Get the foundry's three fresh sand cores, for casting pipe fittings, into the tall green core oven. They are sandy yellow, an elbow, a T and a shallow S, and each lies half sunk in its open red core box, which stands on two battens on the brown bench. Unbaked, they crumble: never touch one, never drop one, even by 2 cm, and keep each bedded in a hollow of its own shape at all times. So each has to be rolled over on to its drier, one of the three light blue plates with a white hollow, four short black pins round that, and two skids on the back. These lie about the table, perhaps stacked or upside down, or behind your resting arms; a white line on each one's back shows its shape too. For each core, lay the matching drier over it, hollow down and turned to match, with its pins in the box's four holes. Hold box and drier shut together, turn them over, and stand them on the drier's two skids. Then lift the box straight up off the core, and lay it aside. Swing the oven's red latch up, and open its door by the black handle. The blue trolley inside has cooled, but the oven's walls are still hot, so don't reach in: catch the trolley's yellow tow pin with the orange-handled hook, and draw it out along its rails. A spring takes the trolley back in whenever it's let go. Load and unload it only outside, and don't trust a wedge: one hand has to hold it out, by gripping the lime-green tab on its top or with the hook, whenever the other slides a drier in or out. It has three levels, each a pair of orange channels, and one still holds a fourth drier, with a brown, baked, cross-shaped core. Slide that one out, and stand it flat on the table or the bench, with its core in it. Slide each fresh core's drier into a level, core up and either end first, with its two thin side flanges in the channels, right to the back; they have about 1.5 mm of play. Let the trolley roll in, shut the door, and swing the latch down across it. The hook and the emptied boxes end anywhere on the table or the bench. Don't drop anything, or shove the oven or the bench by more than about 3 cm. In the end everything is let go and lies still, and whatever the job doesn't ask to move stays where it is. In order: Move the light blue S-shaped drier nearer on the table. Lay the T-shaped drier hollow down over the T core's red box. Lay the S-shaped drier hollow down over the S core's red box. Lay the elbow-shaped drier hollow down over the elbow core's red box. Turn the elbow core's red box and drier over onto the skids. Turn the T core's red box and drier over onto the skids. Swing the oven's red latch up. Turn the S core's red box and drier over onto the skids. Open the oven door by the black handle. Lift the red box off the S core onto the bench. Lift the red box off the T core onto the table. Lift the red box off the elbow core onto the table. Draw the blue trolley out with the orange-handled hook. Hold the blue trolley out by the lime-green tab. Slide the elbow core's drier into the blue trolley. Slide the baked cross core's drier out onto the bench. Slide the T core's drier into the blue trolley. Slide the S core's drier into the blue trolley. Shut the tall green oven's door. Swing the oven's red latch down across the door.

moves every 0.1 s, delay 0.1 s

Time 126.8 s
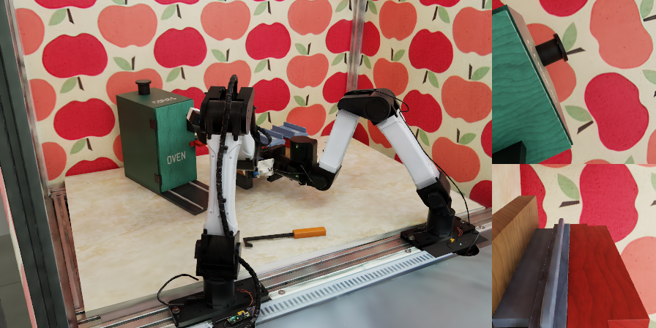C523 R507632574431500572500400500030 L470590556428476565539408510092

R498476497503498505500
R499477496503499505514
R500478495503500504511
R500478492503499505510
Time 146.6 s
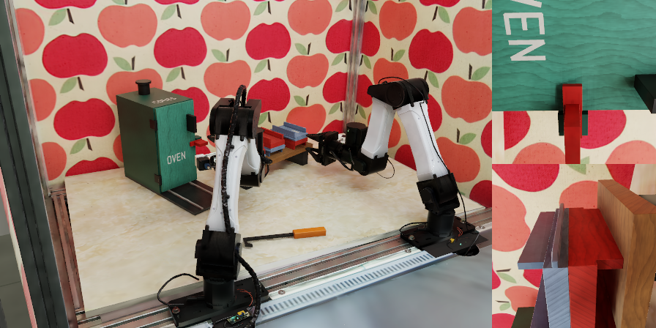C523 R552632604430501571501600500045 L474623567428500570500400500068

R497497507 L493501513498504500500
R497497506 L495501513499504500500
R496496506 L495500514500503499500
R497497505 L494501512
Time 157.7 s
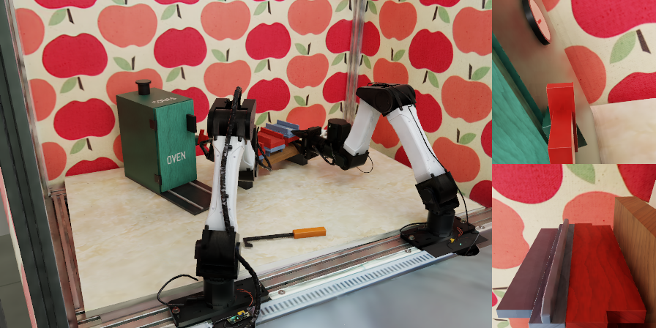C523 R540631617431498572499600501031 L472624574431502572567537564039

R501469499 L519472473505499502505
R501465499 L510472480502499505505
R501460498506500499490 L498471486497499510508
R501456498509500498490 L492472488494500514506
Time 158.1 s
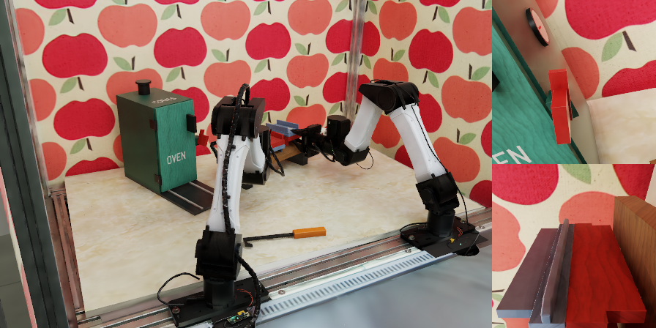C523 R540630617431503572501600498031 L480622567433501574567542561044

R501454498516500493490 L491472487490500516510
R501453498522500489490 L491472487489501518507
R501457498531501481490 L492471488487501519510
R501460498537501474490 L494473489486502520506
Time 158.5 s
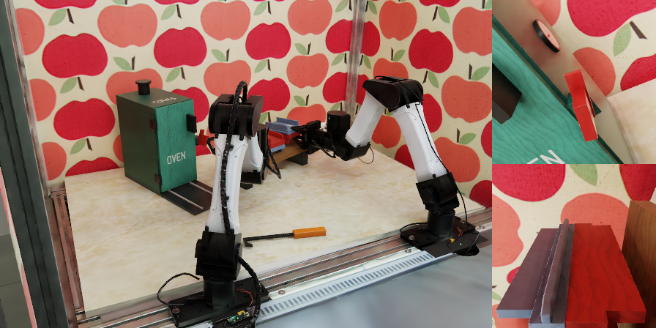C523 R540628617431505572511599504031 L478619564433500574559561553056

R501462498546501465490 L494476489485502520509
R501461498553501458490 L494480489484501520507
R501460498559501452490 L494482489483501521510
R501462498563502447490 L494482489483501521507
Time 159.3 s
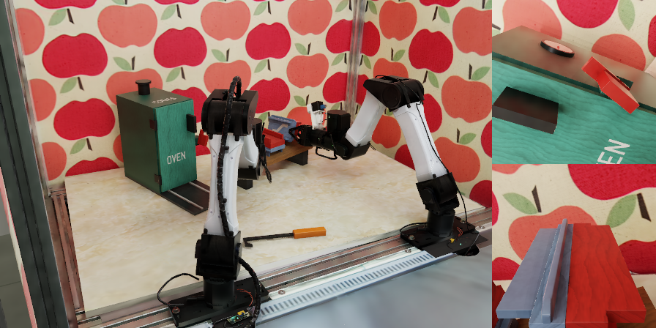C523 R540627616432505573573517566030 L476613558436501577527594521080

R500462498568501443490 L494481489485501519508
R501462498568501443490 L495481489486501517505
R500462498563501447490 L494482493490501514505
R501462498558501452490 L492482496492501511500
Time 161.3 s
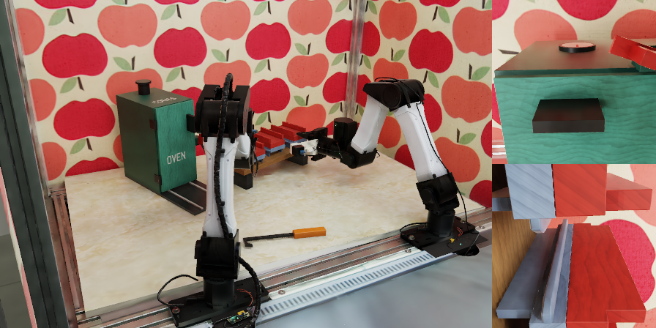C523 R545632611433504574498400503030 L471606558438501578500600499091

R504493497504499503490
R504495498503499503490
R503498498503499502490
R503501498
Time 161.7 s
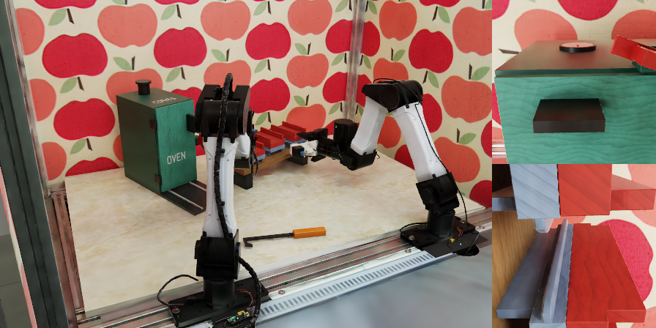C523 R545632611433502574499400502030 L470606558438501578500600499091

R503501498
R503500499
R503500499
R503501499
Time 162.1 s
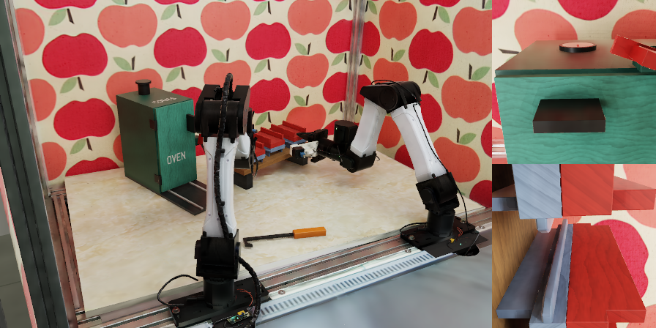C523 R545632611433500574500400500030 L470606558438501578500600499091

R503501498
R503500499
R503500499
R503501498
R502501498
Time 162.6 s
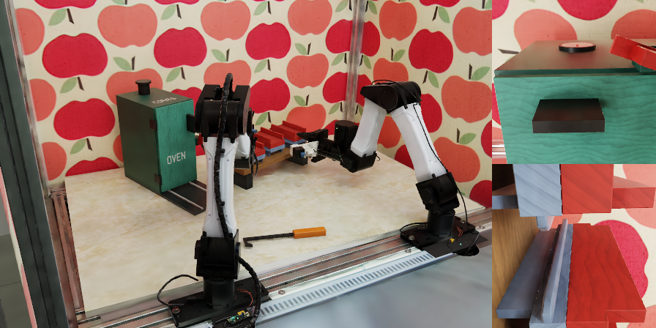C523 R545632611432500573500400499030 L470606558438501578500600499091

R502501498
hold
hold
hold
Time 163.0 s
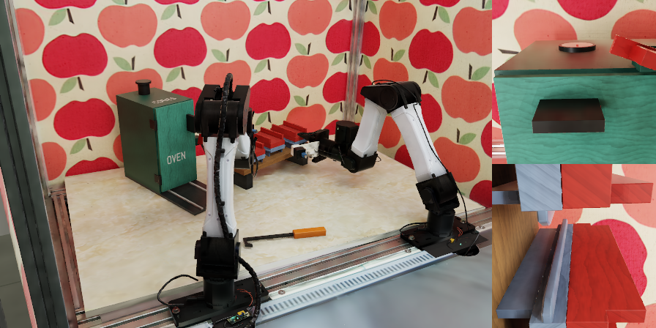C523 R545632610432499573500400499030 L470606558438501578500600499091

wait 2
L497500505500501501500
L494499511
L489499518
L488503522
L493507517497503501500
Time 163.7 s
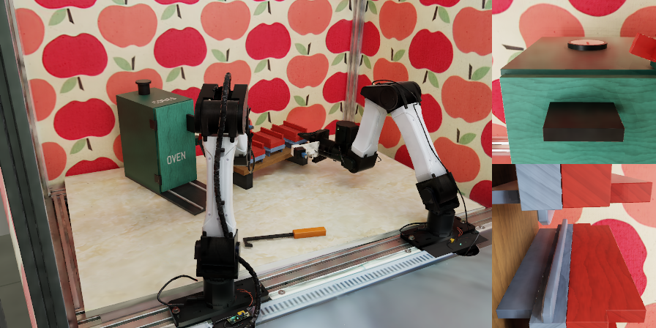C523 R546632610432499573500400499030 L468604560437499577500600502091

L495509515497503501500
L497508514497503501500
L496507515498503501500
L496507513497503501500
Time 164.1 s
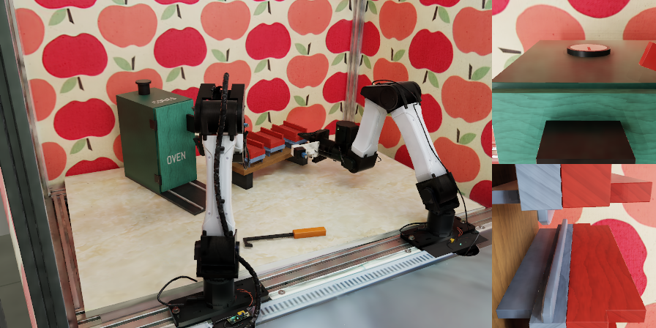C523 R546632610432499573500400499030 L464604565437499577500600502091

L496507511497502501500
L497507511498502501500
L497507511
L497508510
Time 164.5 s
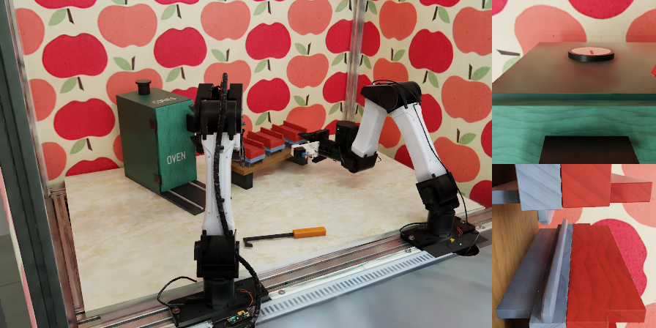C523 R546632610432499573500400499030 L461603568437499577500600502091

L498507508
L500506506
L503506505
L503507504
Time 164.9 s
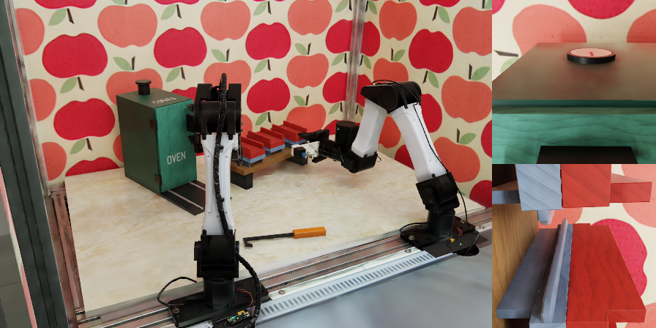C523 R546632610432499573500400499030 L460604569436499577500600502091

L503507504
L503506504
L502504502
hold
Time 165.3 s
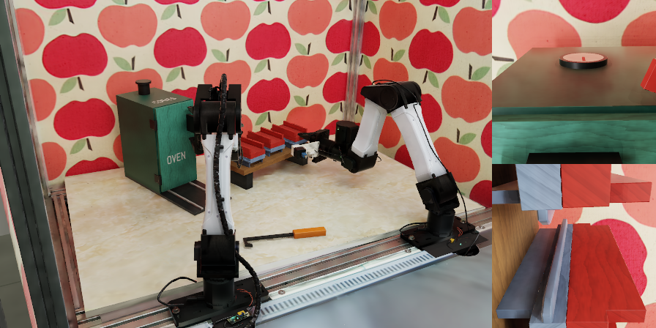C523 R546632610432499573500400499030 L460605570438500578500600500091

hold
hold
hold
L500499500501499500495
L500499500500499500495
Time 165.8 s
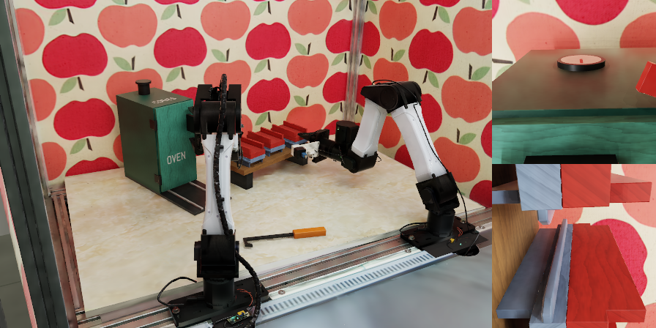C523 R546632610432499573500400499030 L461606570438500579499600499091

L500499500500499500494
L501499500501500500494
L501500500500500500494
L501500500500500500494
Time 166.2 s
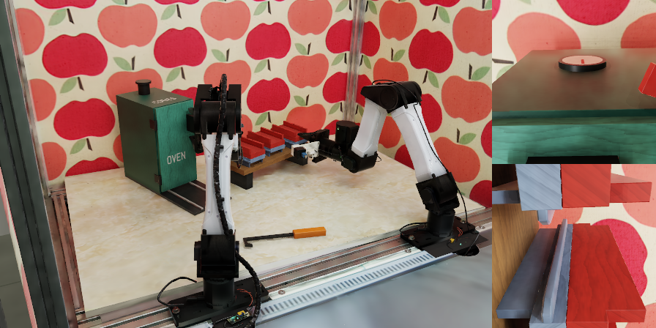C523 R546632610432499573500400499030 L461605570438500579499600500082

L501500500500500500494
L501500500500500500494
L500500500500500500494
L500500500500500500494
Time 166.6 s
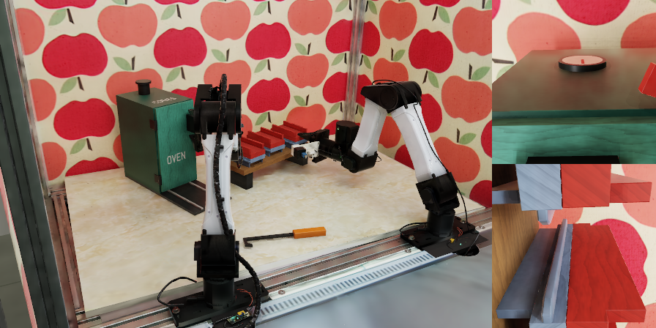C523 R546632610432499573500400499030 L461605570438500579499600500074

L500500500500500500494
L500500500500500500494
L500500500500500500494
L500500500500500500494
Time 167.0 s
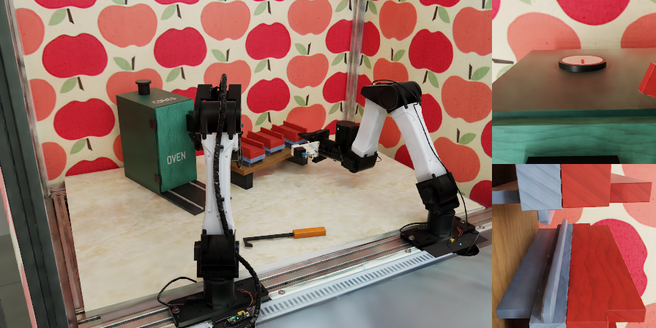C523 R546632610432499573500400499030 L461605570438500579499600500065

L500500500500500500494
L500500500500500500494
L500500500500500500494
L500500500500500500494
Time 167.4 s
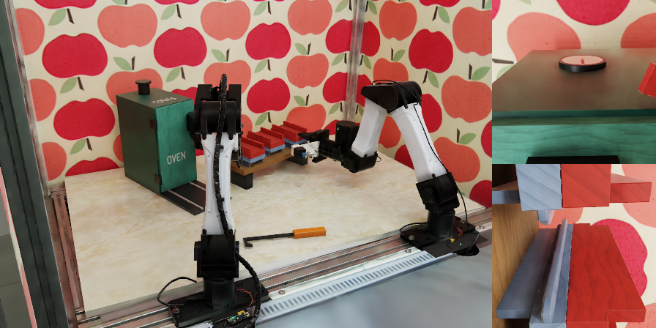C523 R546632610432499573500400499030 L461605570438500579499600500058

L500500500500500500494
L500500500500500500494
L500500500500500500494
L500499499501500500494
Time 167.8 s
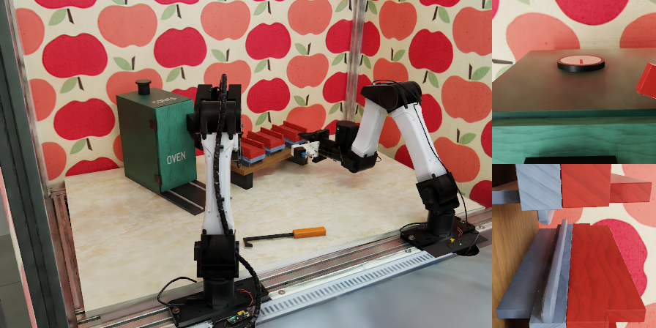C523 R546632610432499573500400499030 L461606570438500579499600499050

L500499500501500500495
L500499500501500500495
L501499500501500500507
L501498501
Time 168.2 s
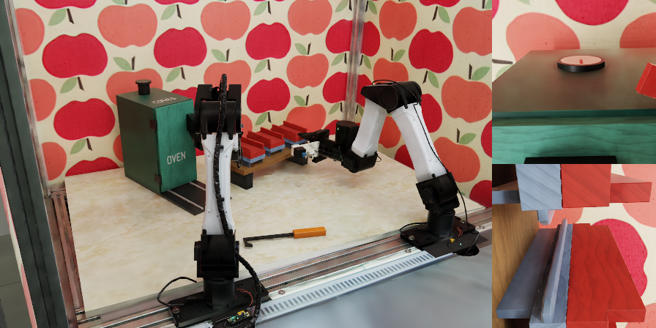C523 R546632610432499573500400499030 L461606570438500579499600499050

L503492495503505500500
L505485490505509500500
L510487485505515500500
L513487483504520501500
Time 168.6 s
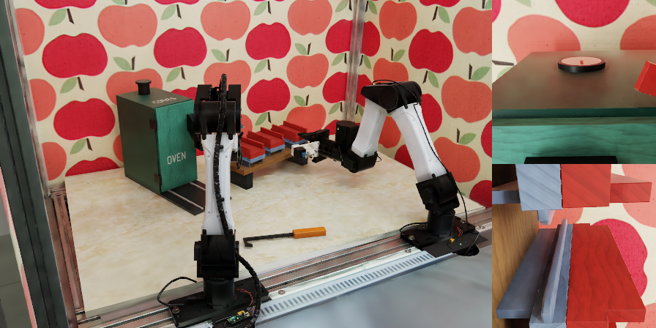C523 R546632610432499573500400499030 L461606569441500581499600500050

L513488482504520501500
L512488482503519501500
L512489477503517500500
L513490471503516500500
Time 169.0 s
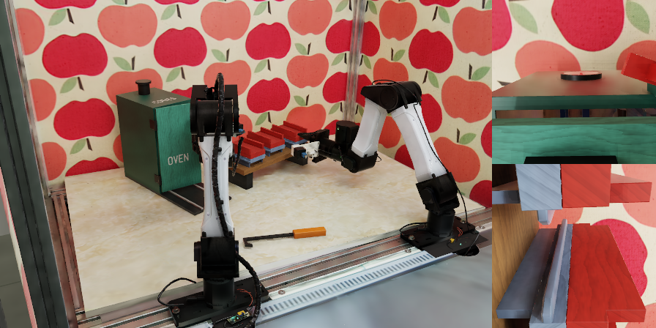C523 R546632610432499573500400499030 L464606565456500590499600500050

L512492463502517500500
L511494458502518501500
L507498456501519500500
L504502456499519499500
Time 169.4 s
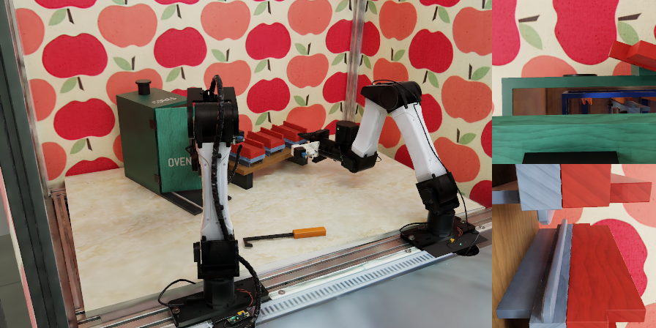C523 R546632610432499573500400499030 L465606554470500596499600500050

L499503457499520499500
L496503458499520499500
L491502460499520499500
L488502462499520499500
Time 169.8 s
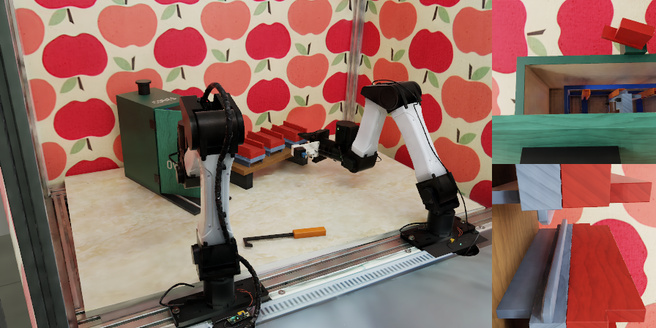C523 R546632610432499573500400499030 L463606543485499599499600500050

L482498468500520500500
L477494473501519501500
L485494481501514501500
L486494487501513501500
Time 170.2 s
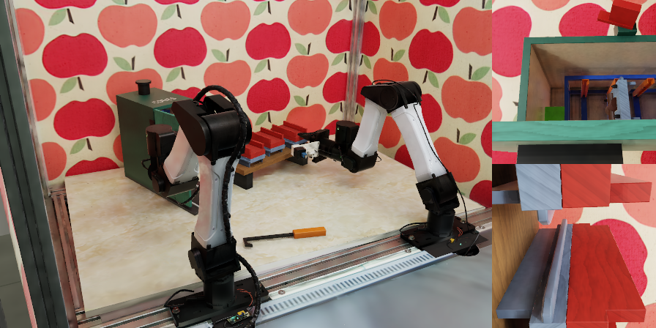C523 R546632610432499573500400499030 L453606532502500600499600500050

L485496490500511500500
L480496489500509500500
L482496490500506500500
L481496492
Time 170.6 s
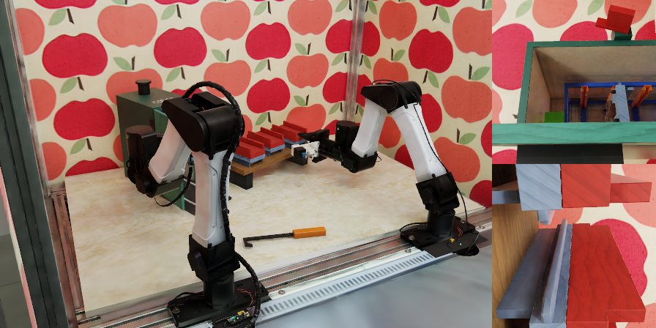C523 R546632610432499573500400499030 L449606530515500599500600500050

L480497493
L479497494
L478497494500496499500
L477498495500495499500
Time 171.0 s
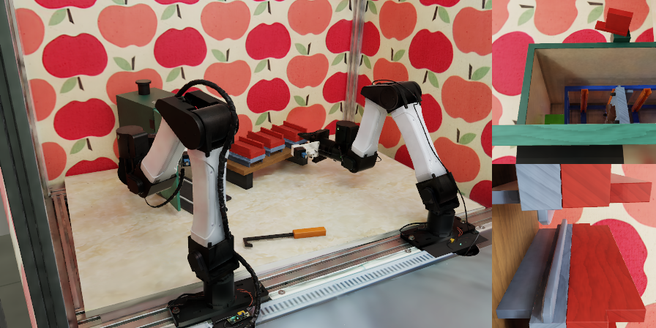C523 R546632610432499573500400499030 L447606529520500598500600500050

L476498495500494499500
L475498496500493499500
L476498496499493499500
L478498497499492499500
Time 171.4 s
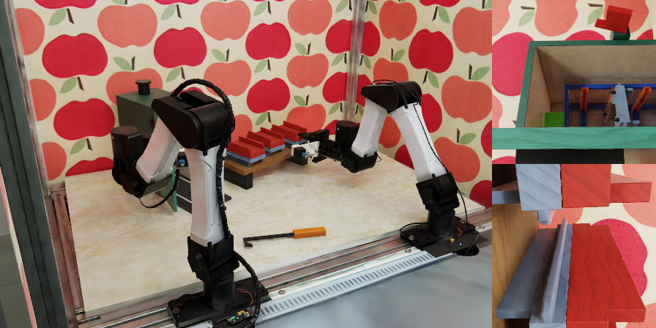C523 R546632610432499573500400499030 L445606529523500597500600500050

L480498497499492499500
L480498497500492499500
L481498497500492499500
L481498497500492499500
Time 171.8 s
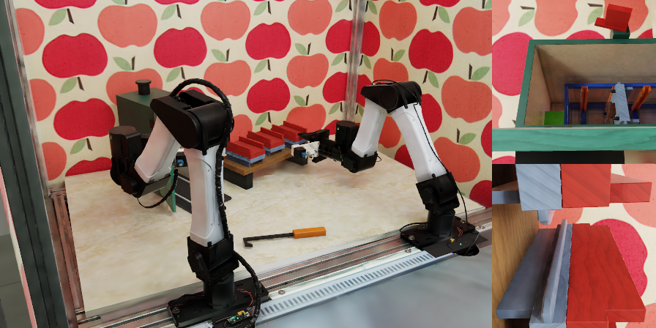C523 R546632610432499573500400499030 L444606528523500597500600500050

L484498498500492499500
L488498499500494499500
L492499499500496499500
L495499499
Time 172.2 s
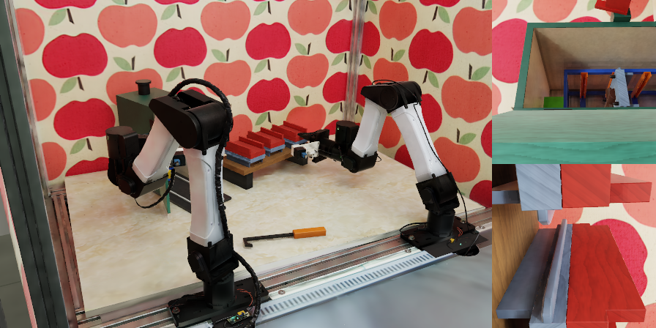C523 R546632610432499573500400499030 L441606528518500598500600500050

L497499500
hold
hold
hold
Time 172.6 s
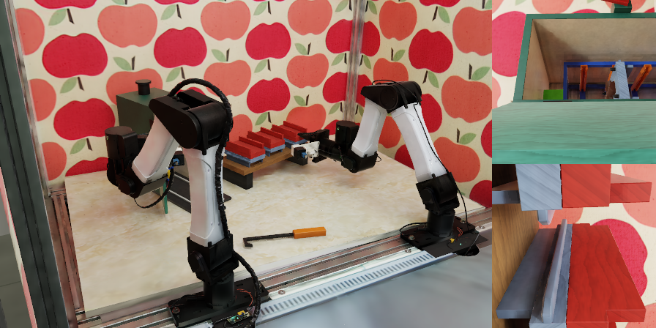C523 R546632610432499573500400499030 L439606528515500599500600500050

L502499500
L502499500
L502499500
L503499500
L503499500
L503499500
L503499500
R500482502503501503509 L503499500
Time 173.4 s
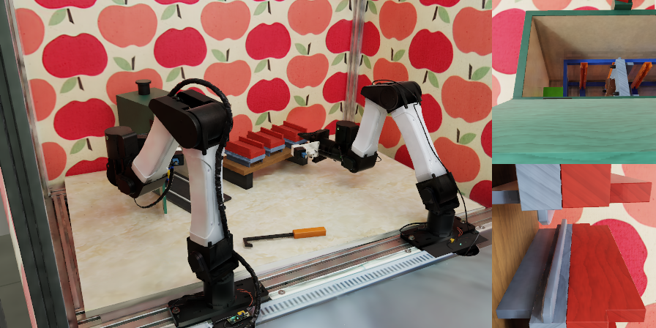C523 R546632610432500573500400499030 L438606528515500599500600500050

R500465503507501506500 L503499500
R501463505508502506514 L503499500
R502462506508502507512 L503499500
R504459504510502508510 L503499500
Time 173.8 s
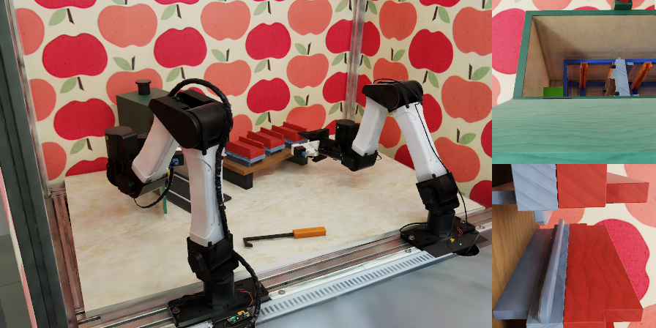C523 R546632610432501573499400501039 L438606528515500599500600500050

R506458501512502509500 L502499500
R511460495512502509500 L502499500
R517463489512502508500 L502499500
R525466481510502508500 L502499500
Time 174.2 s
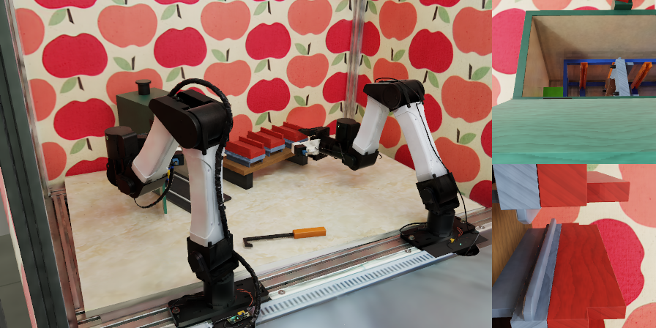C523 R547630609432500574500400500045 L438606528515500599500600500050

R528469478509502508500 L502499500
R525474481504504508500 L502499500
R521478486500506508500 L502499500
R511473496496507511500
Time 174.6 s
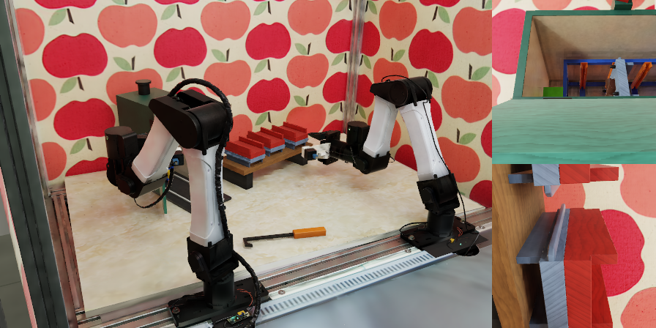C523 R553631603433502574499400503045 L438606528515500599500600500050

R504470504492508514500
R502472508487510516507
R501475507483510517507
R501474508482511518507
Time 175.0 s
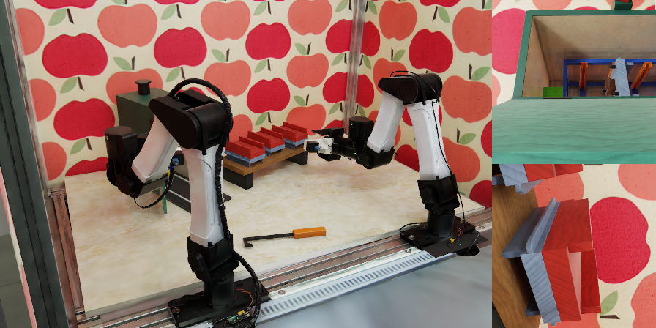C523 R555628601437507577508402516050 L438606528515500599500600500050

R501473509481511518500
R501475508480511518505
R501477507479511518500
R501481506478511518505
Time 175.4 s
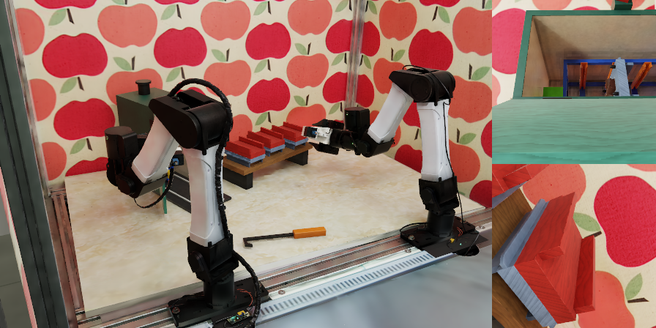C523 R555625601441516579520408533057 L438606528515500599501600500050

R501484505478511517500
R500485505477511517505
R500484504477511517500
R500481505478511517505
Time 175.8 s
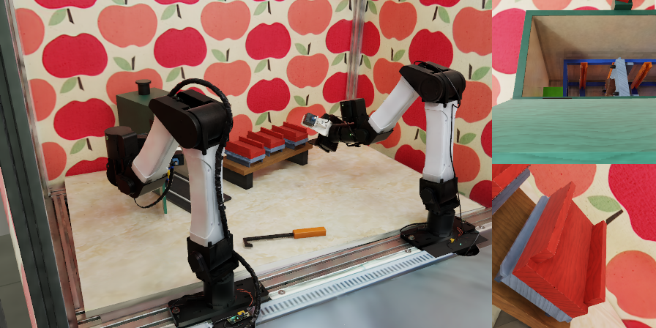C523 R555624601445531578536425555063 L438606528515500599501600500050

R500480505479511517500
R500480505478511517505
R500481505478511517500
R499481504478510517505
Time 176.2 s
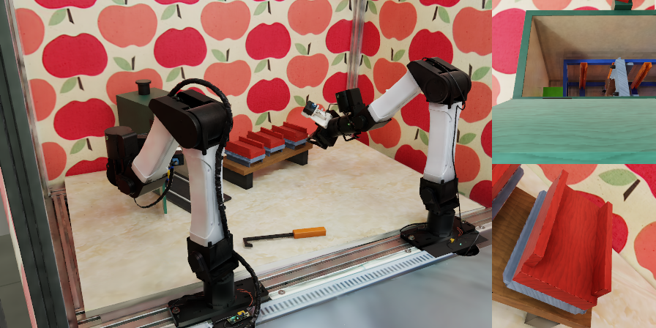C523 R555623601448542574548443566069 L438606528515500599501600500050

R498481502478510517500
R498480503478510517505
R498479503479510518500
R497480504480510517500
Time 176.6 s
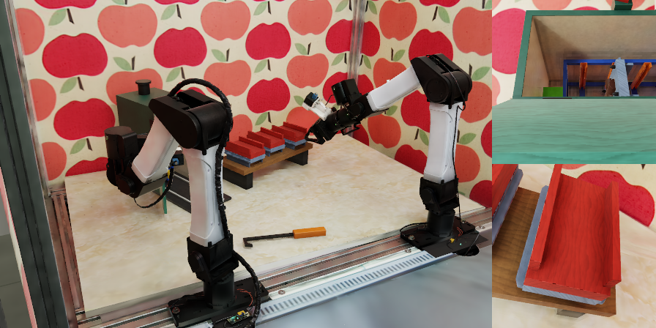C523 R554623600448555565561471573076 L438606528515500599501600500050

R496484504482509516500
R493485509486508514500
R491486513490507513500
R491489514495505510500
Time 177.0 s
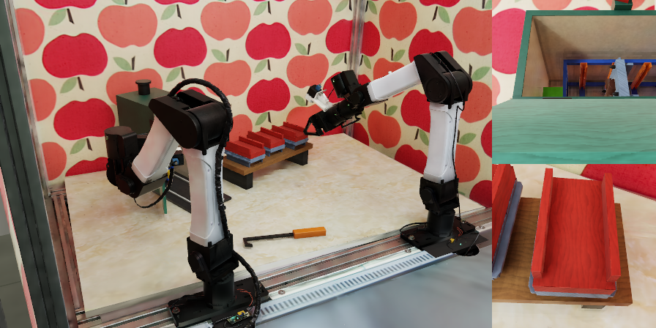C523 R554620600446561559570493571077 L438606528515500599501600500050

R491492514499504507500
R490492514502502505500
R488490516504502505500
R488488516506501505500
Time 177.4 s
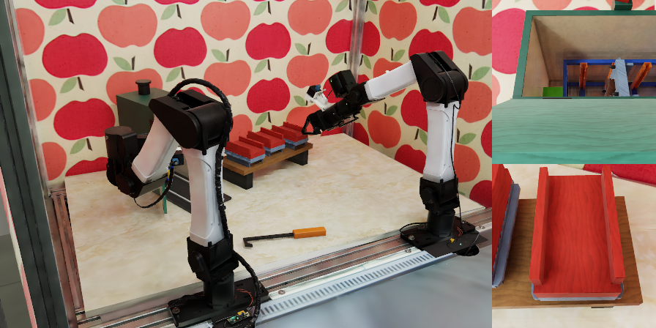C523 R553621601446563556572500569077 L438606528515500599501600500050

R488489516506501505500
R488488518506501505500
R488486518507501505500
R489483517508501505500
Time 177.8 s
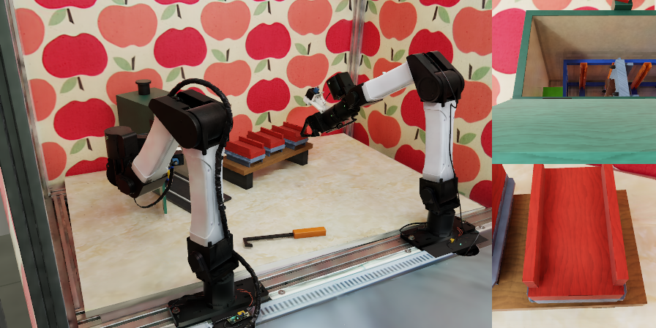C523 R552624602447564555573501569077 L438606528515500599501600500050

R490481515508501505500
R490480515508501505500
R490480515508501505500
R490481515508501505500
R492484512507501505500
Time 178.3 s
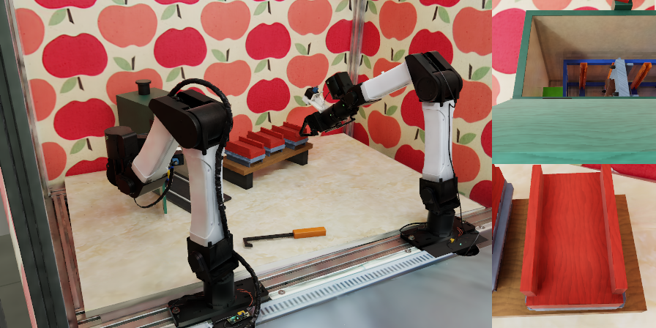C523 R551623604446563556573501569077 L438606528515500599501600500050

R494488509506501503500
R497492506504501502500
R499495504
R500498503
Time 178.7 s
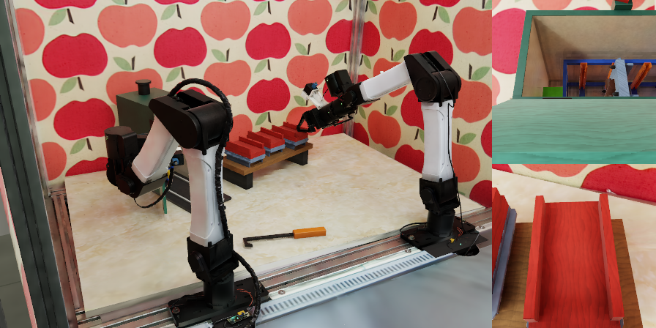C523 R549620606444559559573500569077 L438606528515500599501600500050

hold
hold
hold
hold
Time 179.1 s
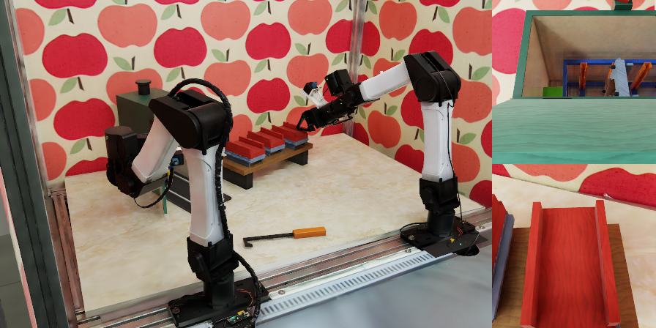C523 R549619607445558560573500568077 L438606528515500599501600500050

R495503505
R490505510
R483510517
R480512518500499500500
R484509514
